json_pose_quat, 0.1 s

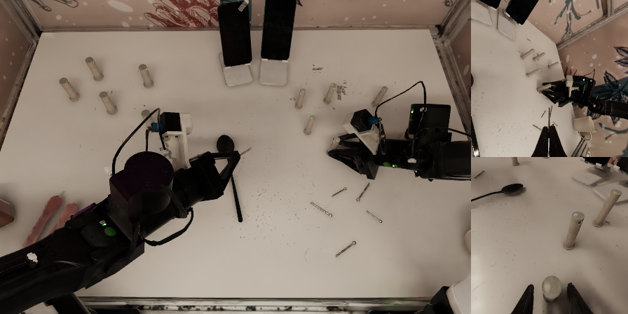R 364 -190 33, 37 78 -50, 90 -43 -1, 34. L 264 40 184, 65 -69 -31, -21 -55 81, 2. Camera 9 30 700, 44 1 -90, 1 -100 -1
{"right": {"position": [0.364, -0.190, 0.033], "rotation": [0.269, -0.733, -0.459, -0.424], "gripper": 0.034}, "left": {"position": [0.264, 0.040, 0.184], "rotation": [0.468, 0.804, 0.081, 0.358], "gripper": 0.002}}

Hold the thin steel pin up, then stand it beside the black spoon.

{"right": {"position": [0.365, -0.190, 0.027], "rotation": [0.258, -0.739, -0.457, -0.422], "gripper": 0.035}, "left": {"gripper": 0.000}}
